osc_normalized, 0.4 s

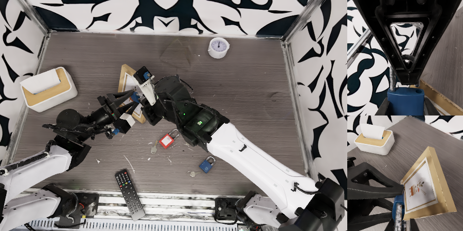R 312 42 228, 48 66 -58, 76 -64 -11, 18. L 323 81 206, 63 -78 0, -45 -36 -82, 37. Camera 66 -47 777, 34 0 -94, 3 -100 1

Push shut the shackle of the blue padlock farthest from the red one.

[0.002, 0.002, 0.011, 0.002, -0.001, 0.004, 0.63, 0.000, 0.000, 0.000, 0.000, 0.000, 0.000, 1.00]
